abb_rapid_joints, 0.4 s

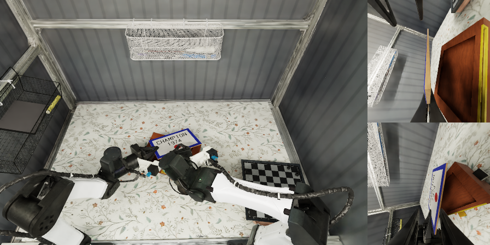R joints 59 81 56 -15 49 109, 292 -47 216, 90 7 -43, -40 -24 -88, 40. L joints -26 92 28 56 26 75, 341 59 153, 61 -78 -14, -34 -10 -94, 4. Camera -122 -49 882, 63 -1 -77, -2 -100 0
T_ROB_R: MoveAbsJ [59.4,80.9,56.3,-15.0,48.5,109.5], vmax, fine, tool0;
T_ROB_R: g_MoveTo 40.3;
T_ROB_L: MoveAbsJ [-25.5,92.1,27.7,55.6,25.7,74.9], vmax, fine, tool0;
T_ROB_L: g_MoveTo 3.9;

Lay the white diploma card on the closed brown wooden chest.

T_ROB_R: MoveAbsJ [63.2,86.0,73.7,-44.0,42.4,108.1], vmax, fine, tool0;
T_ROB_R: g_MoveTo 39.8;
T_ROB_L: MoveAbsJ [-25.4,83.7,22.6,50.9,29.3,78.7], vmax, fine, tool0;
T_ROB_L: g_MoveTo 0.0;
